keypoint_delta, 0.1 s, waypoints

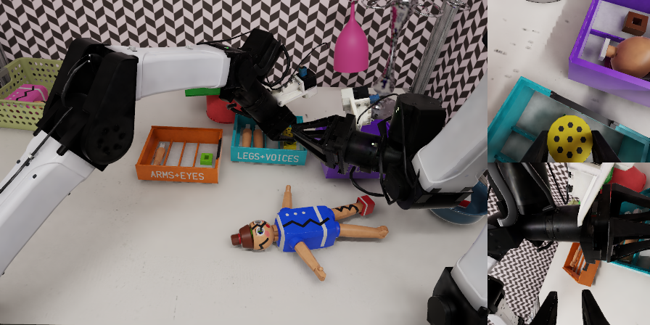R 112 354 496, -85 10 51, 33 87 37, 24. L 112 434 614, 61 75 24, 38 -2 -92, 37. Camera 480, 2 65 76, 100 -3 0

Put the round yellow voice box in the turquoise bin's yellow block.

R500500499498496500502504503 L502504500486501535514499466
